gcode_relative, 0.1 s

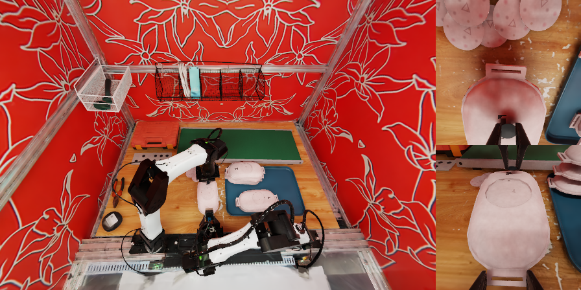R 86 75 61, 90 7 -43, 7 -100 -2, 37. L 245 79 98, -1 0 -100, 9 -100 0, 16. Camera -150 61 856, 63 -4 -78, -3 -100 2

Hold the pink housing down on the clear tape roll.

T1 G91 G1 X0.0 Y0.0 Z0.0 A0.0 B0.0 C0.0 S24.0
T2 G91 G1 X1.1 Y2.3 Z-0.2 A0.0 B0.0 C0.0 S11.0
